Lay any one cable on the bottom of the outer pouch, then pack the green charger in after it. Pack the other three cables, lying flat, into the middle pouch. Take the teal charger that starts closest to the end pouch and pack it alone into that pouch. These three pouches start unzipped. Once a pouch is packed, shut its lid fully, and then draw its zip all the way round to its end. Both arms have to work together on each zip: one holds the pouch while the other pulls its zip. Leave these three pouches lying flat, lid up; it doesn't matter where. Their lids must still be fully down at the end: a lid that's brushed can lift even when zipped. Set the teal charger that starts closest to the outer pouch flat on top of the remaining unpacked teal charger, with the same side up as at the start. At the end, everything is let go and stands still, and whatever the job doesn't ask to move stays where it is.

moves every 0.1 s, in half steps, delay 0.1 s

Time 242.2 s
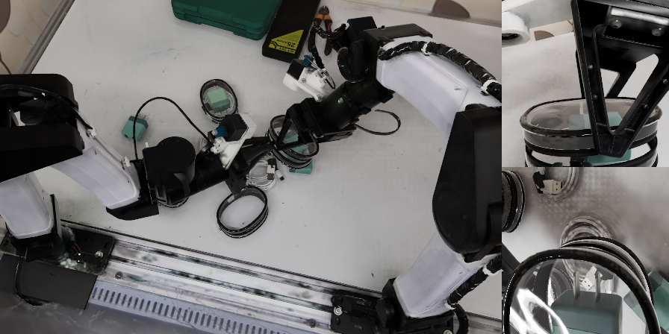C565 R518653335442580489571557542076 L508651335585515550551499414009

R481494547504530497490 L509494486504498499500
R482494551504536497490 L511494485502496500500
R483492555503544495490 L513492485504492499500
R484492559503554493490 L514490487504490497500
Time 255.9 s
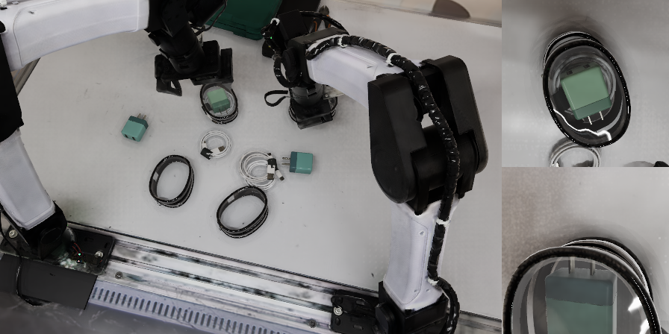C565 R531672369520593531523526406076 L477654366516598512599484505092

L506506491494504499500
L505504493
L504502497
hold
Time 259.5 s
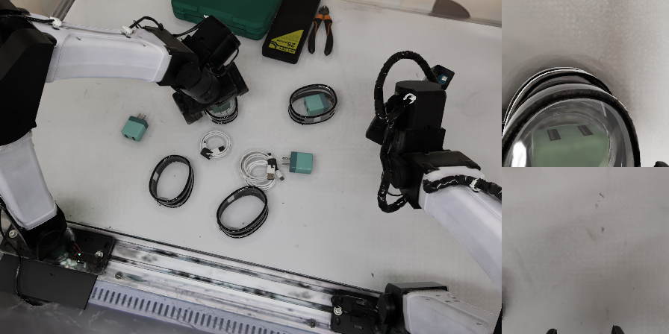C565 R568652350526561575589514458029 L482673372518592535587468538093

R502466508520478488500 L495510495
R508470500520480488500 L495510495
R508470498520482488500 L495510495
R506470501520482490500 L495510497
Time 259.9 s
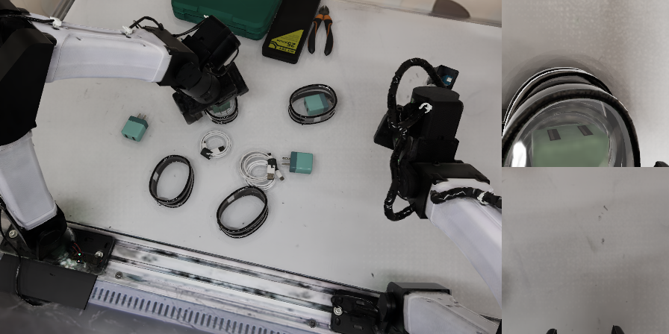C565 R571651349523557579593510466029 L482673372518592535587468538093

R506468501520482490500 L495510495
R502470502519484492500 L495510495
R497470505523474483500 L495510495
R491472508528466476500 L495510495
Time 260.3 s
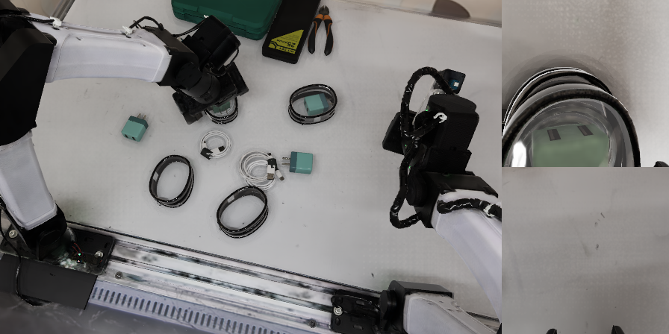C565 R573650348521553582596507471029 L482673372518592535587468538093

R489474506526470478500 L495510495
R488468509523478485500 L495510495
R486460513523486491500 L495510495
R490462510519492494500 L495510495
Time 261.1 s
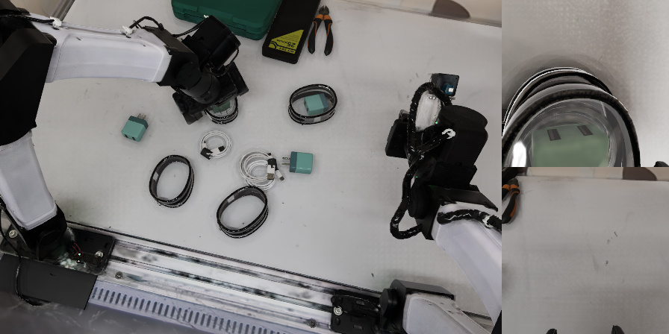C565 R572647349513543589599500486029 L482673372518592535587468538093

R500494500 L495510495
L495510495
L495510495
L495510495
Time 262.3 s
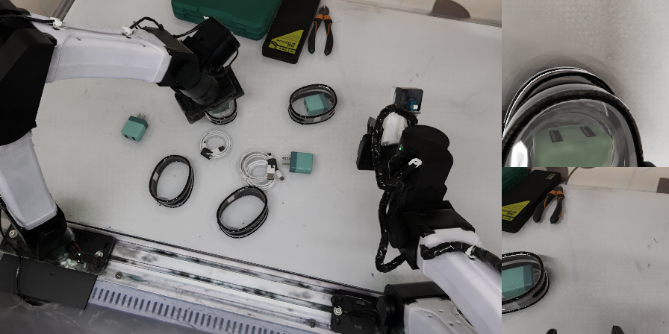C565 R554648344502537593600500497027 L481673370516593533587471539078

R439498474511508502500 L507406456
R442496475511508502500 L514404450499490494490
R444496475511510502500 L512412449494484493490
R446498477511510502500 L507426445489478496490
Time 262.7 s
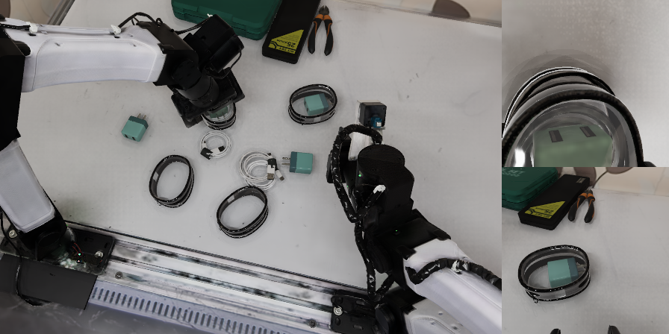C565 R540647339497532595600500503025 L482665362515594530587473542078

R444502475511510502500 L502434442485474497490
R444500475511512502500 L502434440483472497490
R444496475513510501500 L499434439483472495490
R444492477515510503500 L499440457480472494490
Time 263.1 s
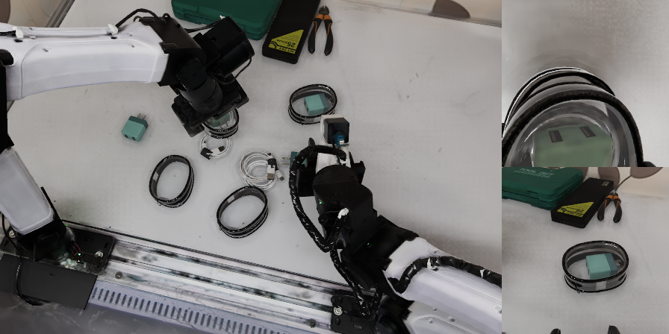C565 R526649334493530595600498508025 L483660354510597524582478553078

R441484480515510505500 L498450472478470494490
R437480483516510507500 L499460484476472495490
R431474484518510508500 L499472488483480495490
R427474483519508510500 L494484489485488499490
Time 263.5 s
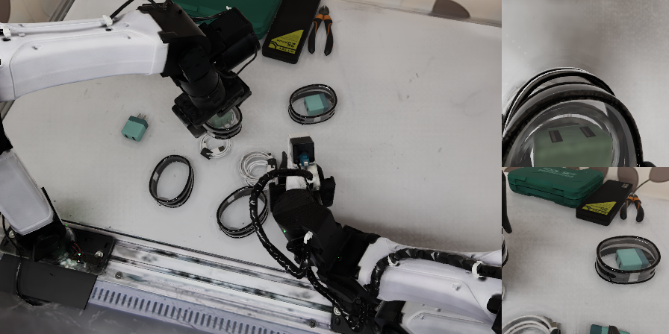C565 R516650330491526596599496511025 L484656351510598519575480563078

R428480480516506509500 L493486487489494498490
R429480482516506509500 L498484490493496497490
R429482484516506509500 L499482494495496497490
R434484485514506507500 L499482496
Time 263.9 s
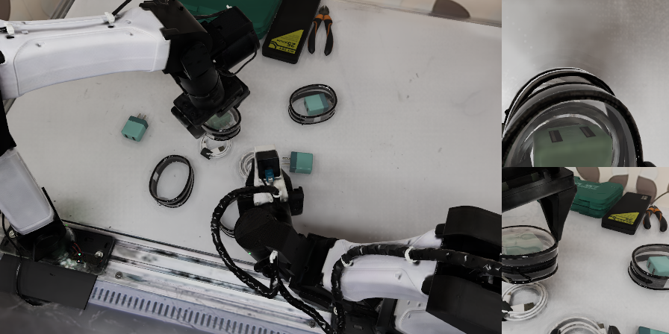C565 R501650325487519597599497514025 L484656350509598515572483567078

R451486490511506506500 L502482498
R467488507509508504500 L502484500
R476494521507508503500 L502490500
R479498527506506499500 L500494498
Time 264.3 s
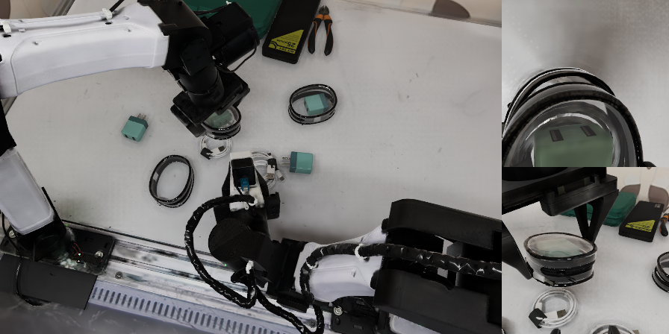C565 R494649325485515598599500515025 L484655350509599514572484568078

R481498526504504497500 L500494500
R483498524 L500494502
R480500521 L500494502
R481506518 L500494502
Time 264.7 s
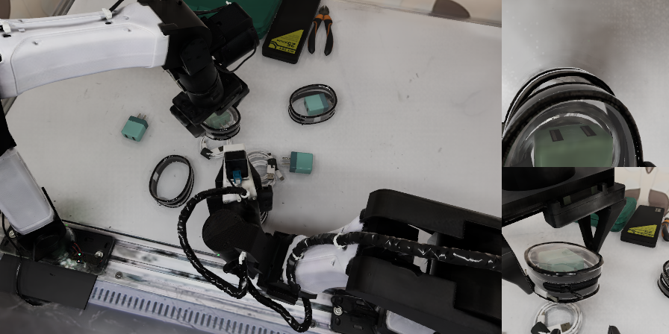C565 R492648328487513598599501513025 L483655350509599513572484568078

R481508516501500496500 L502494502
R481508518 L502494502
R484506513 L502494502
R488504509 L500496502
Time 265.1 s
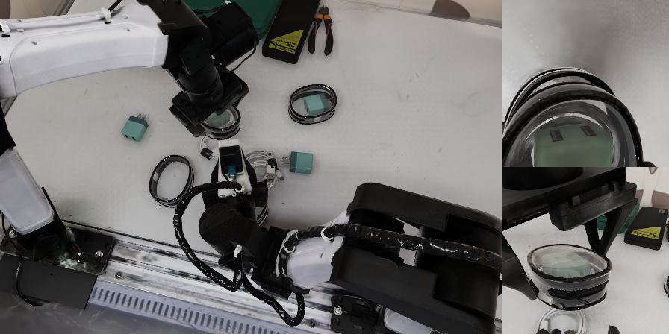C565 R490649330487513598599500513025 L484654350509599513572484568078

R491504506
R491504504
R493506504
R493506504
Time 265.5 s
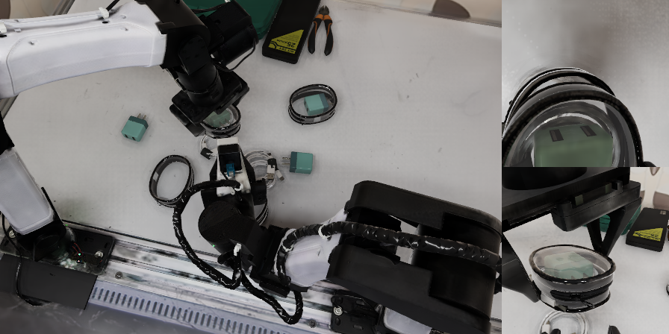C565 R490648331486513598599500514025 L484654350510599514571483568078

R495506503
R498504502
hold
R502504500
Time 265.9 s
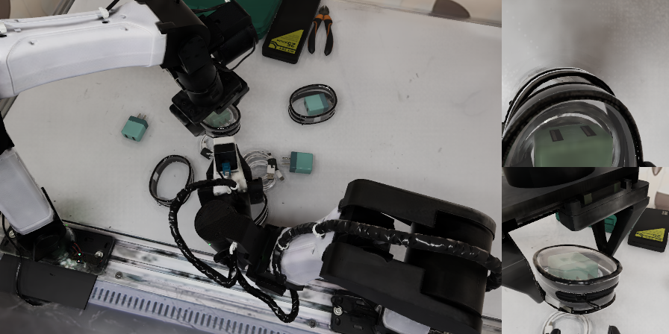C565 R489649331486513598599500514025 L484654350510599514571483568078

R502504500
R502504500
R502502500
hold
hold
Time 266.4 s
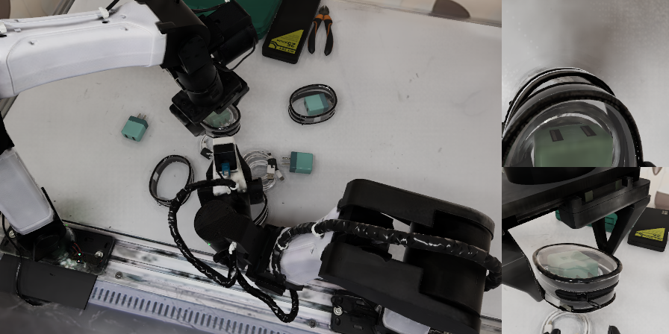C565 R489649331487513598599499514025 L484654350510599514571483568078

R500504510
R496506519
R495508526
R492504522
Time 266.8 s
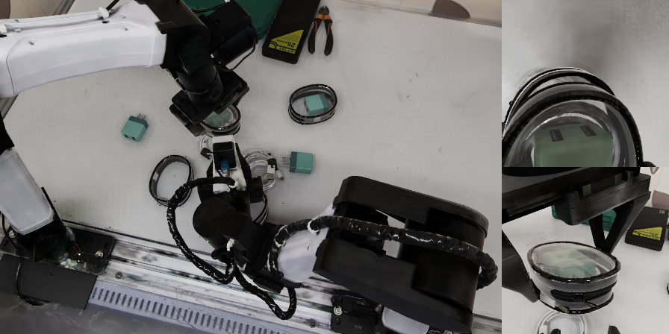C565 R489651333489514598599496511025 L484654350510599514571483568078

R488498519503494505500
R485494517503494505500
R486492519503494505500
R488490513502494508500
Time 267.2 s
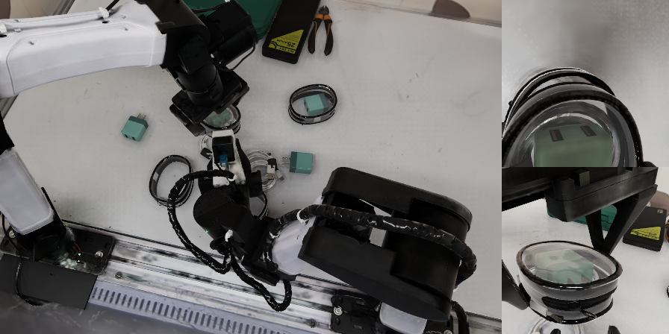C565 R489652336490514599599496511025 L484654350510599514571483568078

R488492511502494508500
R489494508501494506500
R489494508501494506500
R491494506501494506500
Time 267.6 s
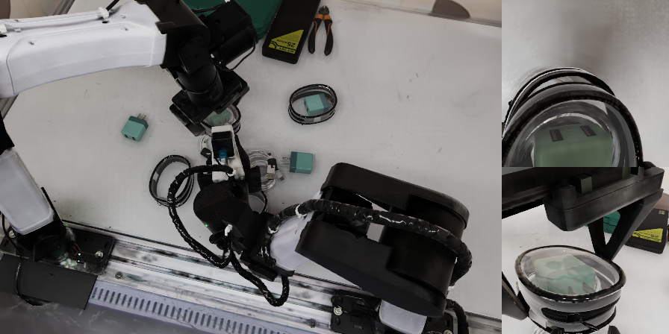C565 R489652338490514599599496511025 L484654350510599514571483568078

R490494502501494506500
R490492500501494506500
R490494500501496506500
R490492500501496506500
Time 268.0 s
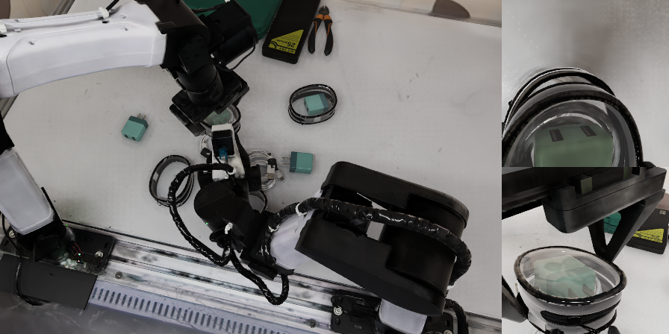C565 R489652338489514598599496511025 L484654350510599514571483568077

R492494502501496506500
R494496499
hold
hold
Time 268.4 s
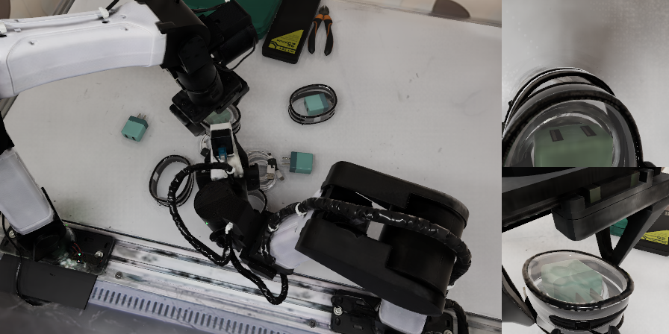C565 R487651338487513598599499513025 L484654350510599514571483568077

hold
hold
R502502500500500500495
R502502500500500500495
R502502500500500498490
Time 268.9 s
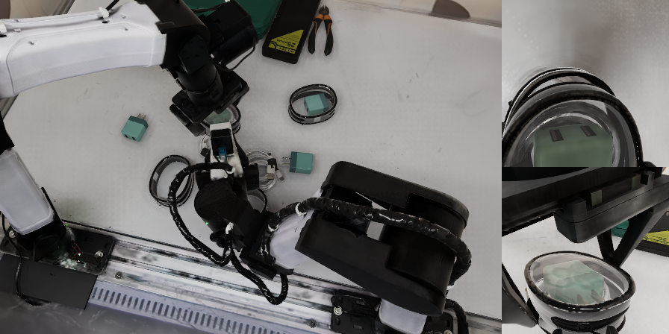C565 R487650338487513598599499514020 L484654350510599514571483568077

R502502500500500498490
R502502500500500498492
R502502500500500498494
R502502500500500498495
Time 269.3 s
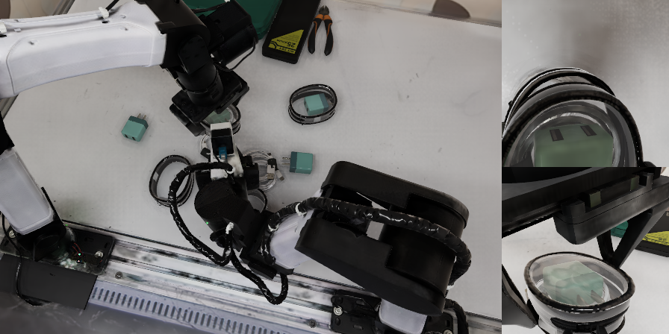C565 R487650338487513598599499513011 L484654350510599514571483568077

R502502500500500498495
R502502500500500498495
R502502500500500498505
hold
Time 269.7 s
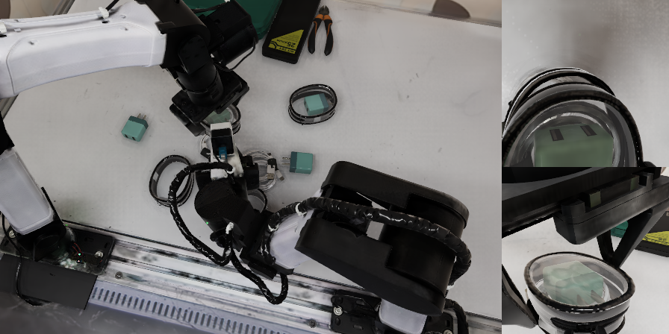C565 R487650338487513598599499513010 L484654350510599514571483568077

hold
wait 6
R502502500500496498500 L502502500502510498490
R502502500500492498500 L502502500501518494490
R502502498500486500500 L502500500501532487490
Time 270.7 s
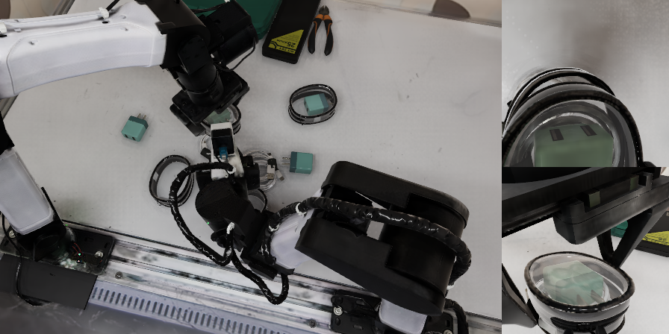C565 R488651338486513598599499514010 L484655350511598514572482567077

R498496498500480500500 L502496500503544485490
R496492499502478500500 L500492500507552482490
R496490499502476500500 L502488500506556480490
R495490497502476500500 L500488500508554480490
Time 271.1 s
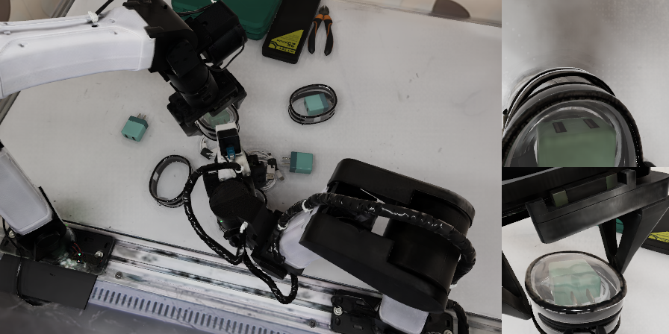C565 R488652338478514597597499522010 L484655350519597512581477554077

R495490497502476500500 L498488498508552480490
R495492495502476500500 L500490498508554480490
R495492495502476500500 L500490498508556480490
R495492495502476500500 L504490499510558478490
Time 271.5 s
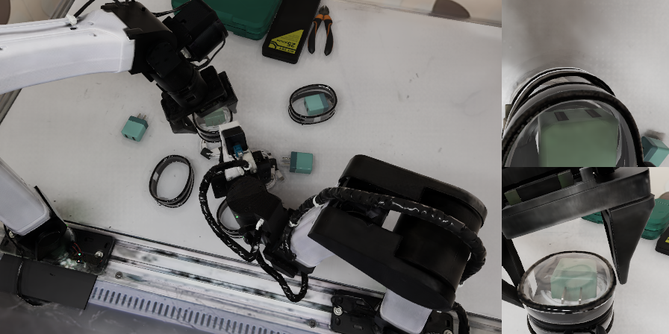C565 R488652339466514593594500534010 L482655349531595506590468531077

R495490495502474500500 L504490501512560477490
R494490493502474500500 L504488501514558477490
R494490493502474500500 L507486503515558476490
R494490493502474502500 L504486501518558478490
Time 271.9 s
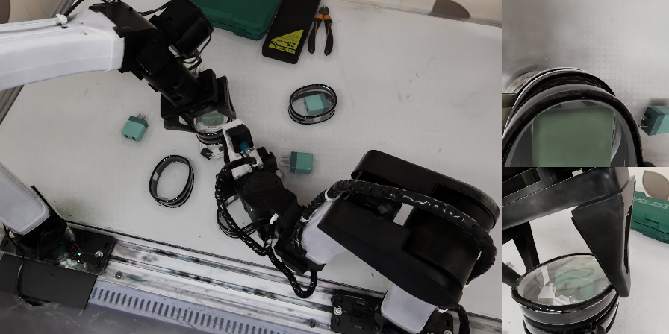C565 R488652339457514589590499544010 L482655348540592499591460510077

R494490493502474502500 L504484501518558478490
R494490493502474502500 L502484500520556477490
R494490493500474502500 L501486496518556478490
R494492491500474502500 L498488492518554478490
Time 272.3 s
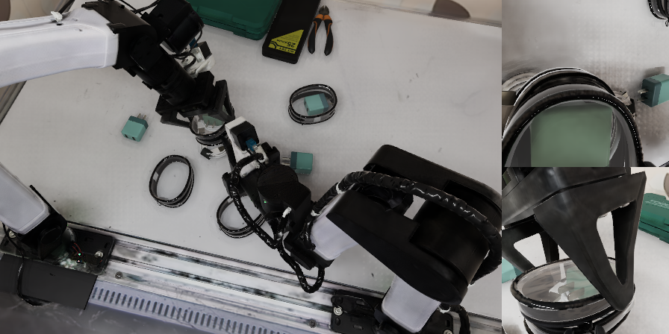C565 R488652339445514582583499556009 L482655347548587491585451482077

R494492491500476502500 L498488492516552480490
R494494491500478502500 L496488491515546483490
R496494491500480500500 L494490489513540483490
R496496491500484500500 L494492489511534485490
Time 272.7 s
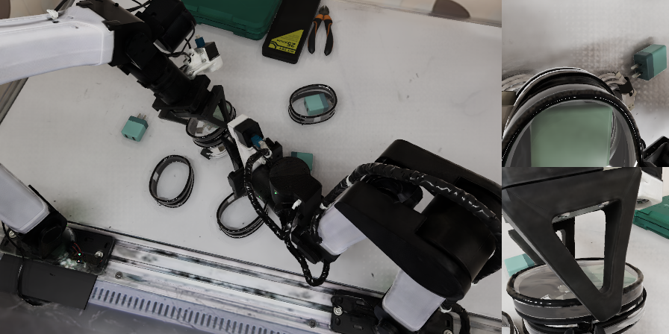C565 R488651339437514576577500564009 L481654346552584486575447462077

R496496493500486500500 L491492488510530488490
R497496495498490500500 L489492486508526490490
R499496496498492502500 L488492484506522491490
R501496496500494502500 L486492481506518491490
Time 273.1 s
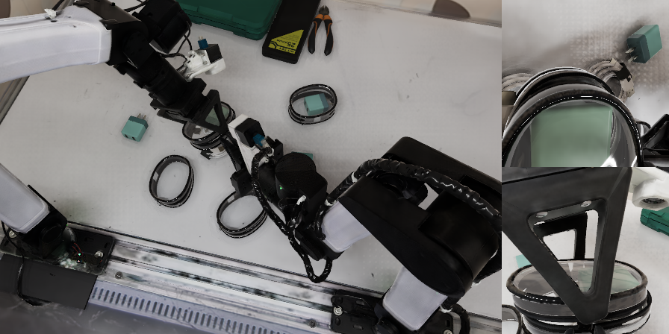C565 R487651338433514573573500568009 L481654344554583483569445452077

R502496498 L486492481505514493490
R504494501500496502500 L486492481505516493490
R509494506 L486492482505518493490
R509496506498496500500 L484492481504522491490
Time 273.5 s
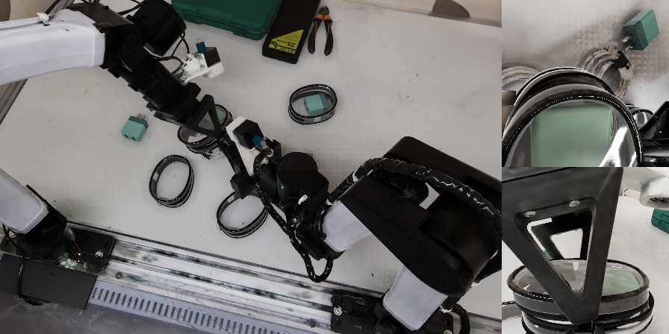C565 R486651336428514568569500572009 L479654343554582482563446445077

R509496506498496500500 L483494479504526489490
R510496508498492500500 L481494479506532489490
R510498510498490500500 L479496478506536489490
R510498510498488500500 L477498480506542489490
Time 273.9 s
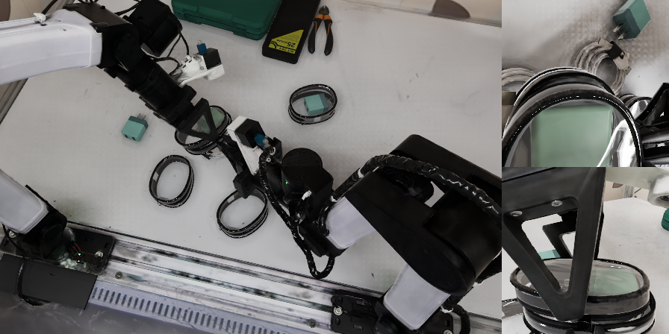C565 R486651336423513563563500577009 L478653341556580479553446434077

R511500512498488500500 L478500482508548488490
R511502512496488501500 L479502486508552490490
R511504514496486499500 L481502490508554490490
R509504512496484499500 L481504490509554492490
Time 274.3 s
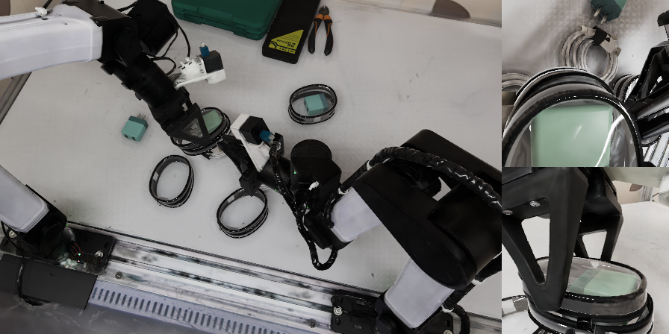C565 R486650336417513555555500583008 L477653341555579472532449420077

R504504511496482499500 L482504492509554492490
R502506510496482499500 L482504492509556492490
R500506508496480501500 L484504493509556494490
R499506504496478501500 L484504493511556494490
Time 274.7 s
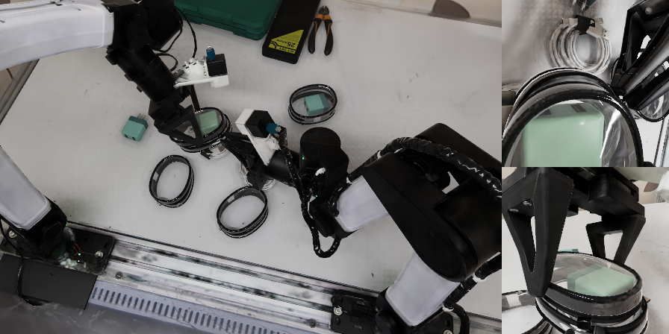C565 R487650337413513548549500587008 L476653342552579466512454412077

R496504503498476500500 L486502493511556494490
R494504499498474498500 L488500490511556494490
R492504500496472499500 L490500492511556494490
R491506494496470499500 L491502486511556496490
